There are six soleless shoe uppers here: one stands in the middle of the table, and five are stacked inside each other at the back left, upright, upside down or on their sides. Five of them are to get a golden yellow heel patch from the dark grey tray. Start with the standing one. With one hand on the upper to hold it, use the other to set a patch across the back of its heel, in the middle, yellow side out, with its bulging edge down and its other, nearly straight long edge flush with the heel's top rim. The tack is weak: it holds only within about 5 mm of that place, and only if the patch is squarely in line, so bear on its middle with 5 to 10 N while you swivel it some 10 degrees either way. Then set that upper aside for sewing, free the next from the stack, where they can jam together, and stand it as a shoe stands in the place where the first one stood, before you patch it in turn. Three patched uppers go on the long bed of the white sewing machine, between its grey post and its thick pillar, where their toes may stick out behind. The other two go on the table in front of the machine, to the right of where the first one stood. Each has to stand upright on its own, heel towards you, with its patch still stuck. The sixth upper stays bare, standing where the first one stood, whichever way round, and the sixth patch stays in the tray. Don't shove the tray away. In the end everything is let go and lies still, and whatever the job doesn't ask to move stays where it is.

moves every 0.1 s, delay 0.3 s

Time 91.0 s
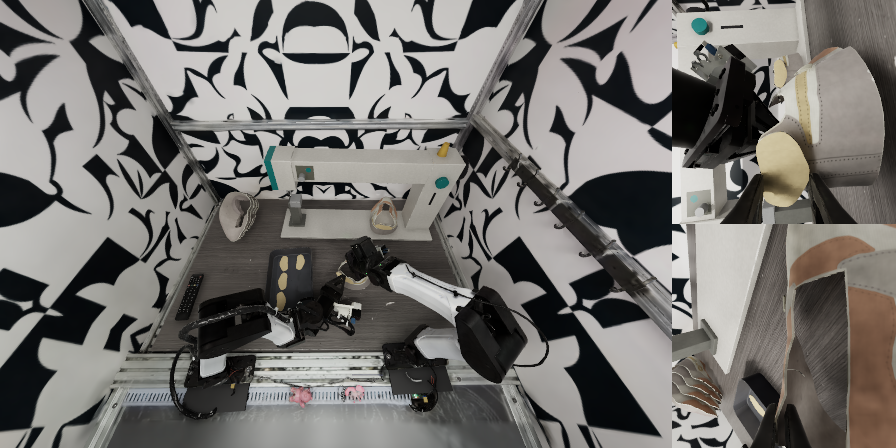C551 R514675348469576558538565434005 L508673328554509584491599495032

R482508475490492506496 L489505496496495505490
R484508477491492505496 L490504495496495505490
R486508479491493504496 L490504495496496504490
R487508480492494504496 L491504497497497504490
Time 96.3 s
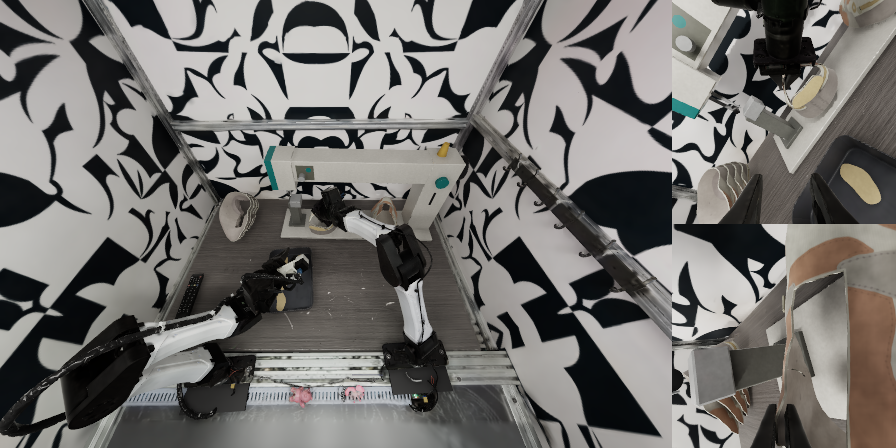C551 R479667403450560562559576474005 L462656347526519595557576469033

R504518515500506496496 L482500520494491486500
R504519516500506496496 L480499522493489485494
R504520516499506497496 L478499523493488483494
R505518516500506497496 L482498520494490486500
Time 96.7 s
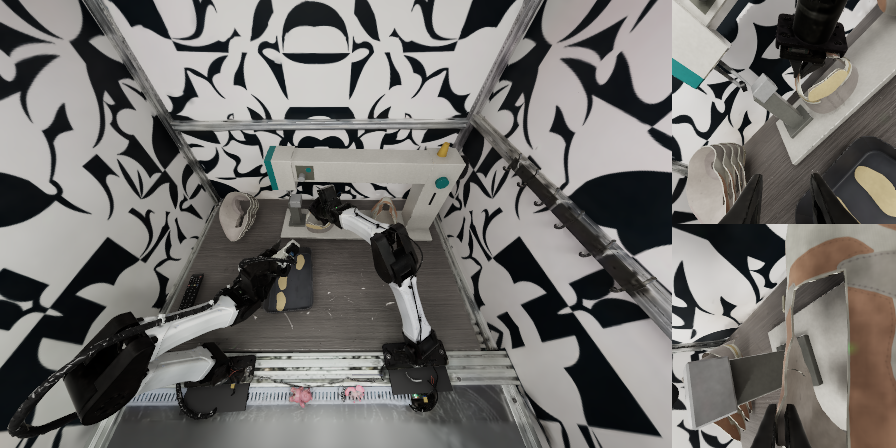C551 R476669407449561561558576472005 L454656355516523596570566472033

R507516514501506497496 L479498521493489485500
R508515512501506496496 L478500522492488484500
R509513512501506496496 L482500519493490486500
R509513512501506496496 L479501521493489485500
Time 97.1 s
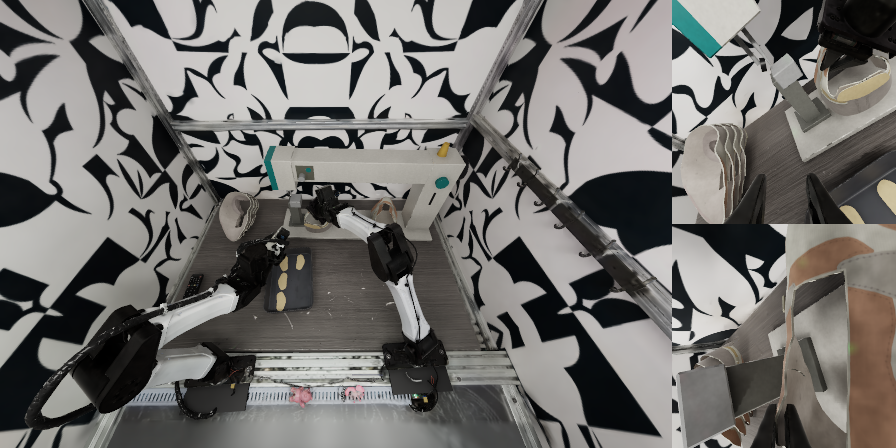C551 R474670408449561561558576471005 L447655363507527596581555478028

R510513512501506496496 L478503522492488484500
R511514512501506496496 L482502518493490487500
R510513510501505496496 L479501520493488485500
R508508508501504498496 L478501521492488484500
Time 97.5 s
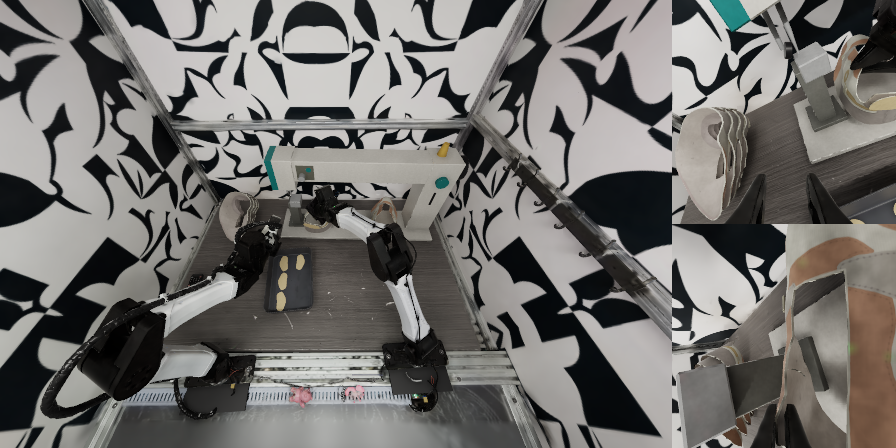C551 R474670408449561561558576471005 L440655371500534594589543485028

R506501506502502499496 L482502517493490487500
R503497505 L478502519492488486495
R501496503 L478504520491487484495
R500496502 L484503517493490487500
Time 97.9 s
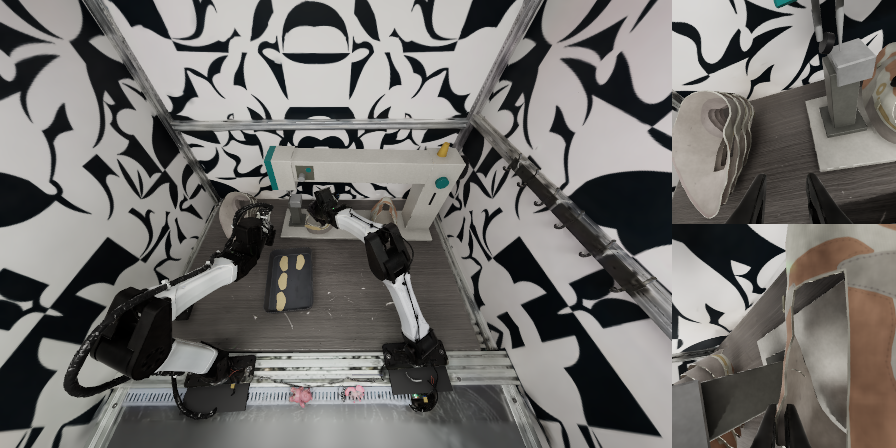C551 R475675410454563562559574468005 L433654379493540591595530495028

R500497502501500501515 L479504518492488486500
R500498501501500500515 L478505518490487484500
R500498500501500500512 L483504516492489487500
L479504516492487486500
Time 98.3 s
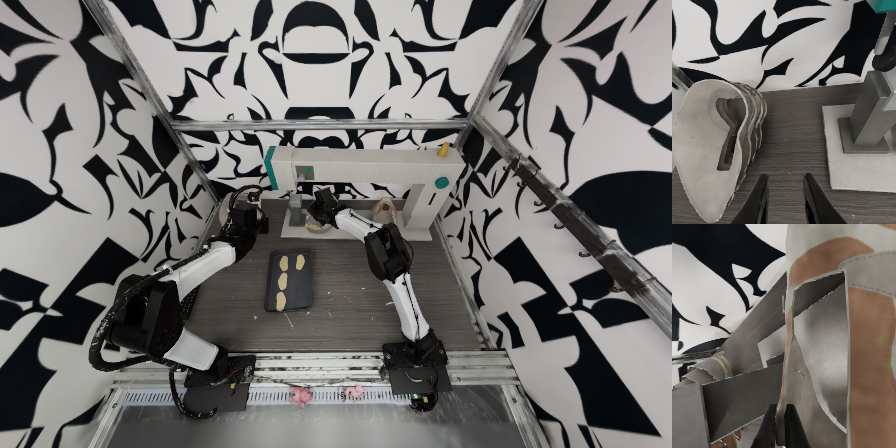C551 R475674410454563563559574469006 L426654387487547587598518505023

L480507514491488486500
R501501498 L484506514491489487500
R501501498 L485503512494490489495
R501502498 L489502508496492491495
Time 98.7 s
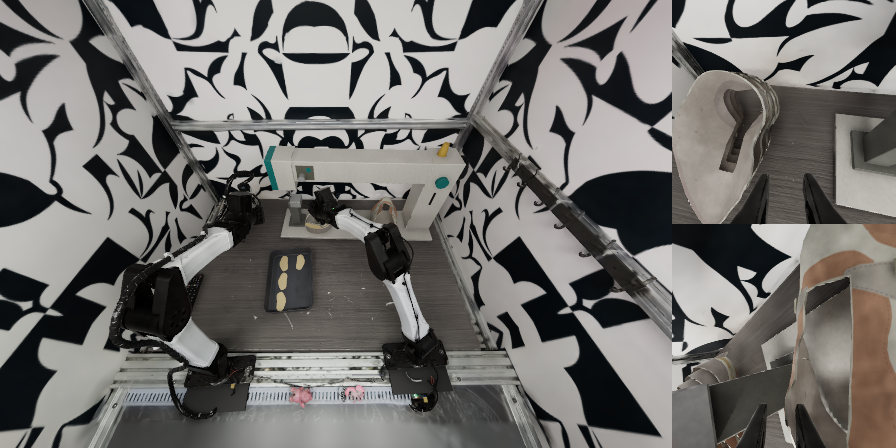C551 R475674411454562564559575470018 L419653394483555582598506517023

R501502498 L492500509498494492500
R501501498 L492499509499494493500
R501501498 L493499508499495494500
R501502498 L495499506499496495500
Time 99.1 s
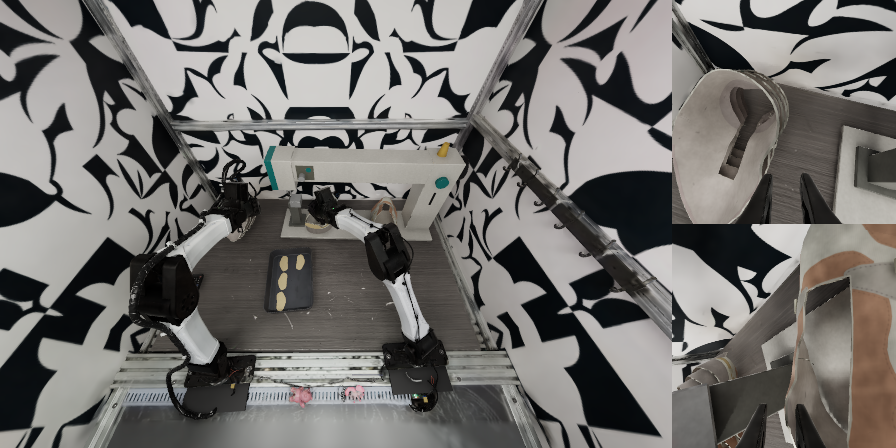C551 R475674411454561564559575470018 L414653400481561577596497526019

R501502498 L496499506499496496500
L496499506499496497500
L495499506500496497500
L495499505500497497500
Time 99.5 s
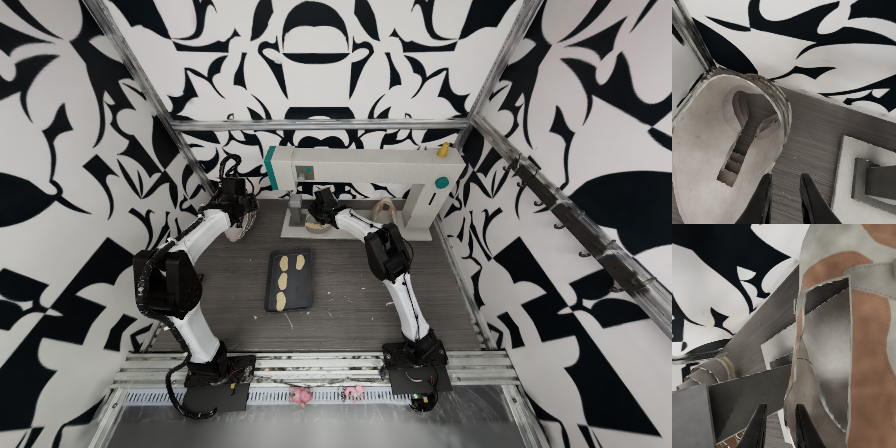C551 R475674411454562564559575470018 L412652403480562576595492531019

L496500502500497498500
L498500501
hold
R500498500
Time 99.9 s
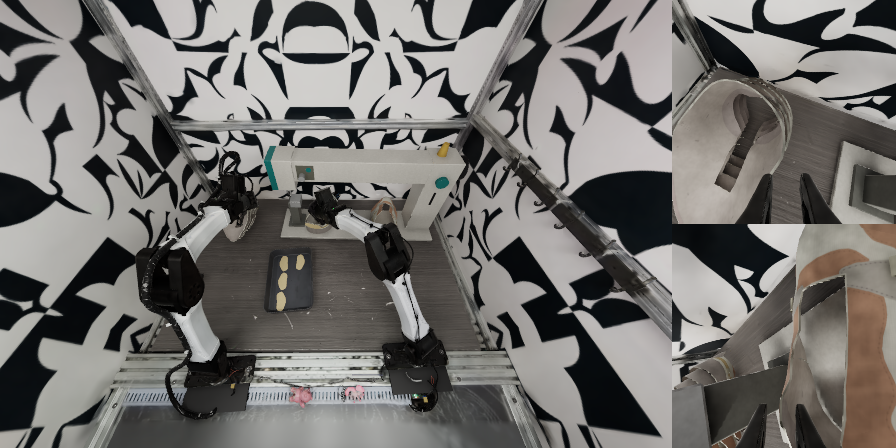C551 R475674411454562564559575470018 L410651405480562576594490533019

hold
R500498500
R500498500
R500498500
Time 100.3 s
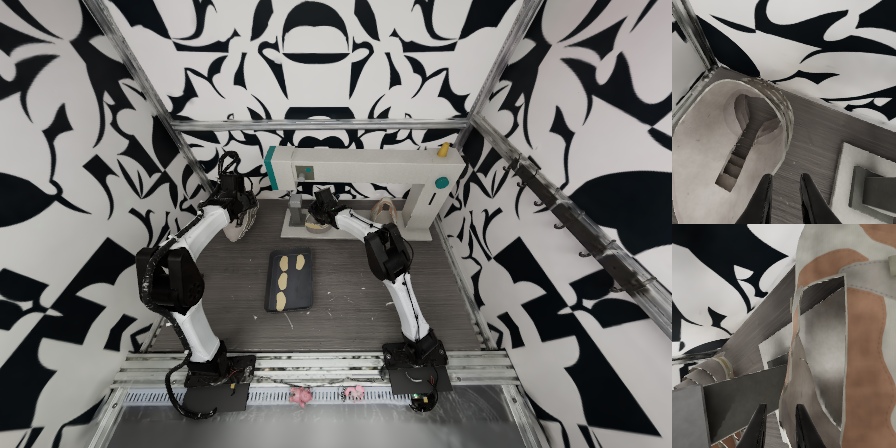C551 R475674411454562564559575470018 L410651405480562575593489534019

R500498500
R500498500
R500498500
R500498500
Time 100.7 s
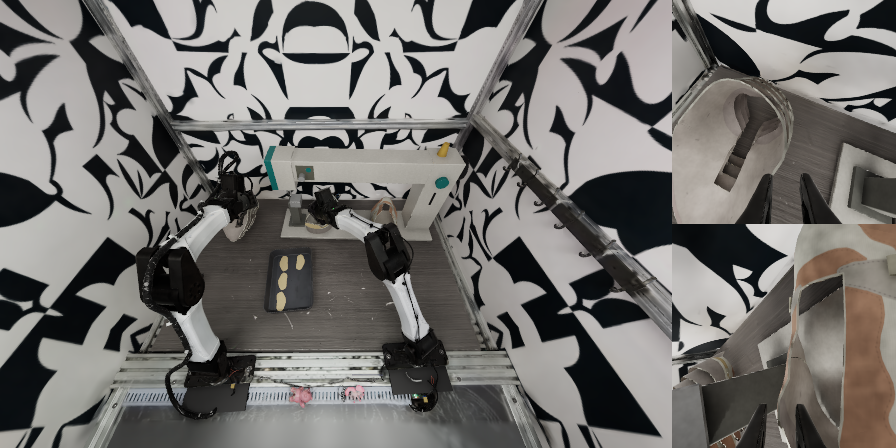C551 R475675410454562563559574469018 L410651405479563575593489535019

R500497500
R503497499499501499500 L497507509500499499500
R506496499499503497500 L495514517500498498500
R511492496499507493500 L494521523500498498500
R514486494501510491500 L492524523500497497500
R516481494502513490500 L491520523502497497500
R516480493503515489500 L492514524504498497500
R511477489506517490500 L493511524504499498500
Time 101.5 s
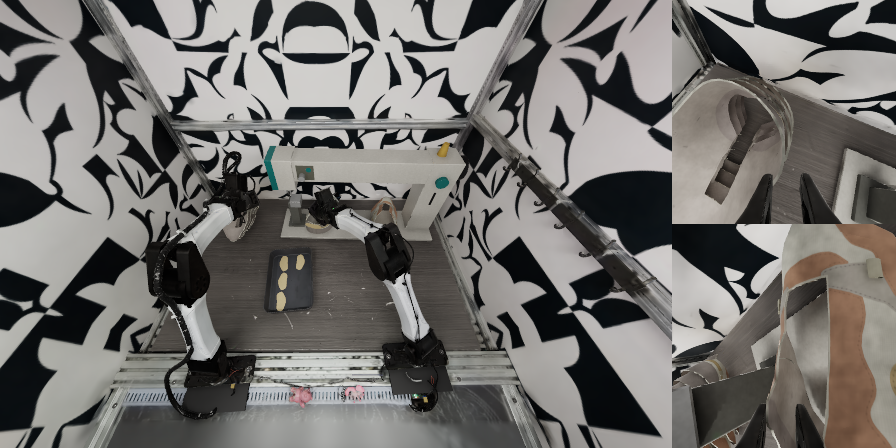C551 R477675410459565564561572466018 L409656409479564574592489536019

R508474486508519492500 L494511524504500498500
R502472476508516495500 L496507518503500499500
R498475467506513498500 L498503511503501499500
R498483469504509499500 L499499507503501499500
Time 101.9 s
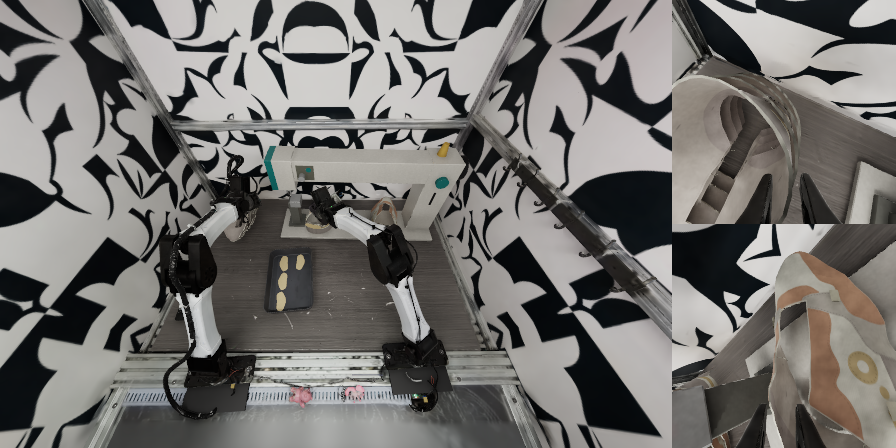C551 R482669407475566570565566461018 L407664416477565572591488539019

R495485469504506500500 L499497505503501499500
R493486468504503501500 L499497505503501499500
R494489475504502501500 L499498504502501499500
R496486482509498500500 L499498504
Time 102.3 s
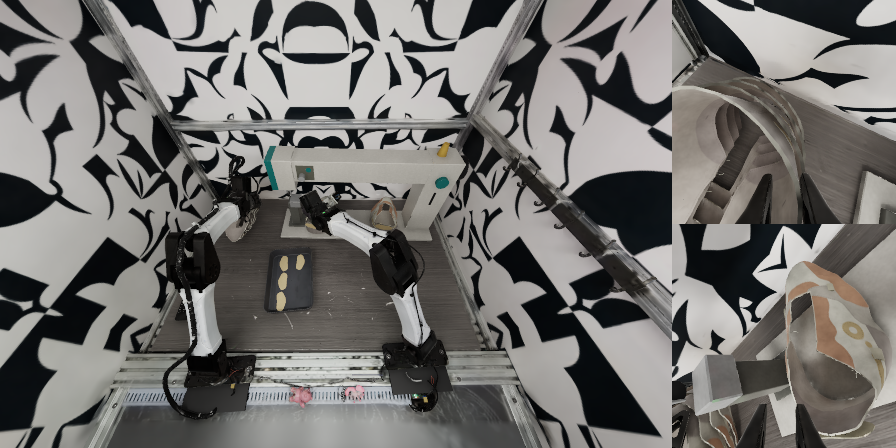C551 R479661398483562576564566461018 L406666418477565572591488540019

R499484490513495498500 L499498504
R506488493517491493500 L499498504502501499495
R506486497520488490500 L500498503502501499495
R506485498522486488500 L500498502501501499484
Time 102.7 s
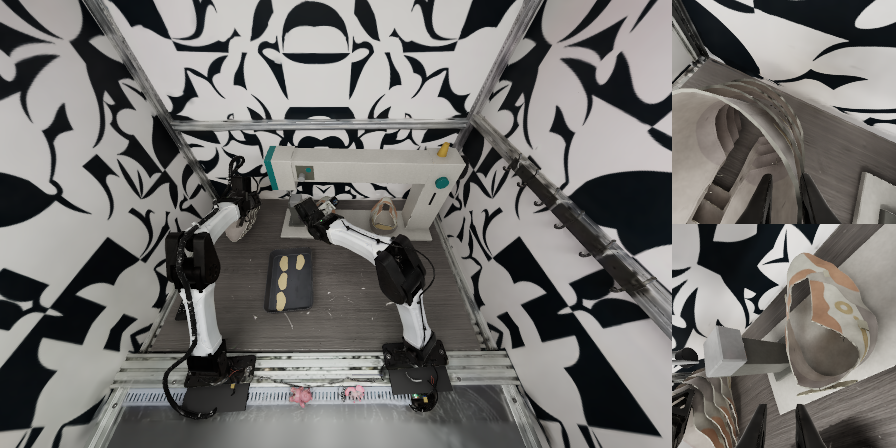C551 R478658388483560578566566464018 L406666419477565573591488540019

R506484499523485488500 L500498501501501499486
R507483500523485487500 L500500499500500500495
R507482500523484487500 L500500499500500500495
R507482501523483487505 L500500499499500500495
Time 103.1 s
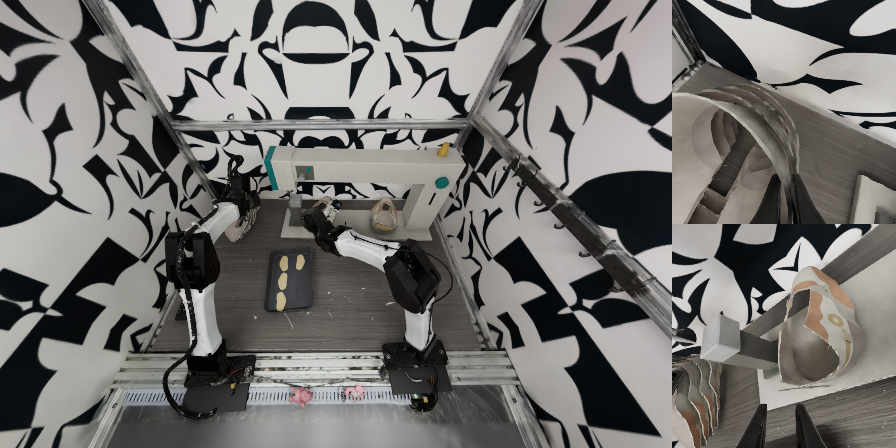C551 R483659384479551583577561482018 L406665420478563574591486539006

R508483500522483487505 L500501498
R506483498522482487500 L500496494
R504483496522481487500 L499491489498500500495
R504484496523481487500 L498482482
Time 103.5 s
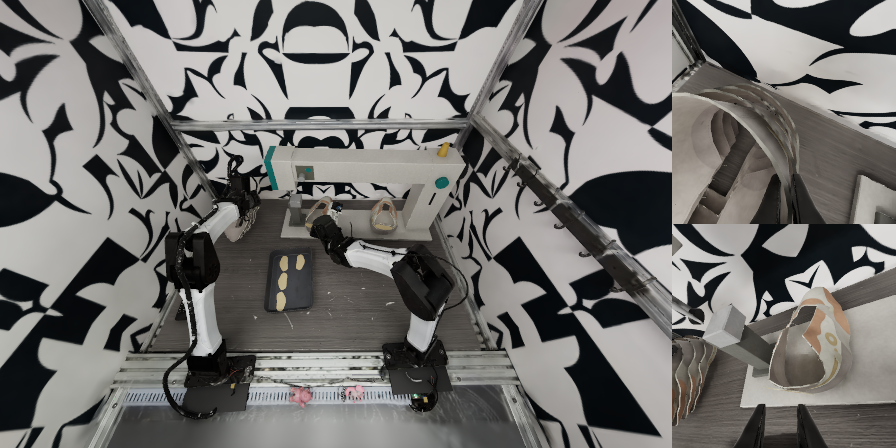C551 R487659382474541588588548504021 L406665420478563574591486539006

R505485495523481487500 L498472476497500500495
R504485495522481487500 L497459471
R504485494522481487500 L496445471501500501495
R499483495518484492500 L497446478504500501495
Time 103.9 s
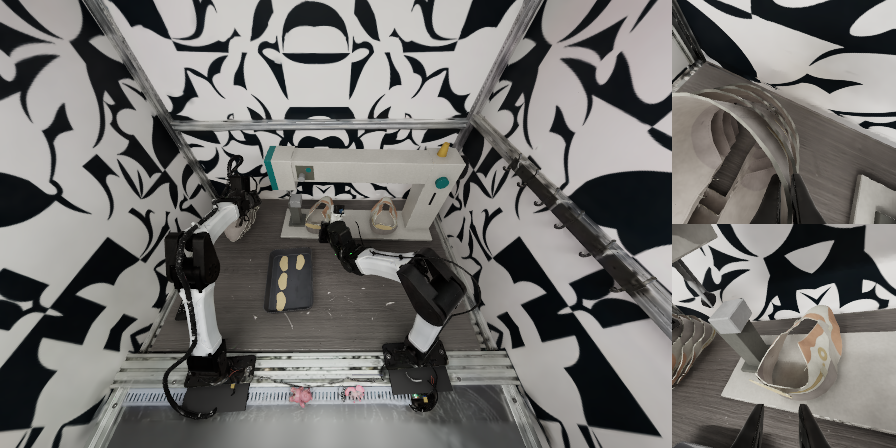C551 R492658380465531588592531525022 L406665419478564574591486539006

R500485494518484492500 L499457485504500501495
R501487493519483490500 L500474489
R505490491520482488500 L501486491
R507491490520481487500 L501486492
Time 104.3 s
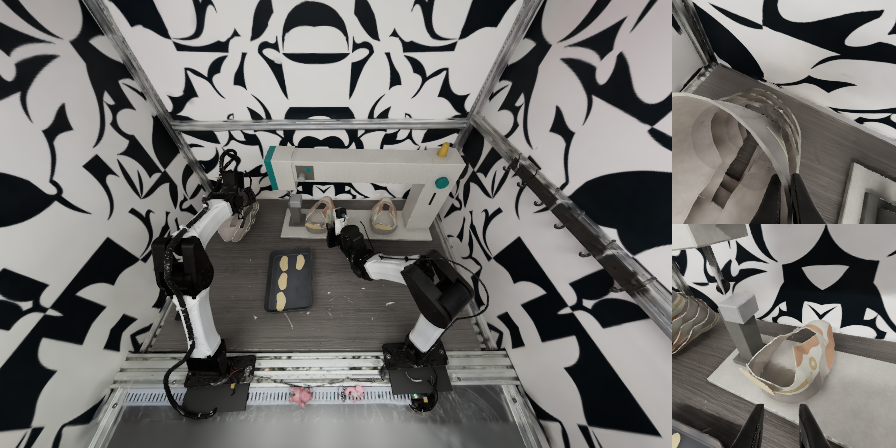C551 R496658378457524587590512542022 L405655414478565573591486539006

R506489489521480486505 L501484494
R505489488522479486505 L501484494
R504490488522479486500 L501484494
R503492487520479487500 L501484496
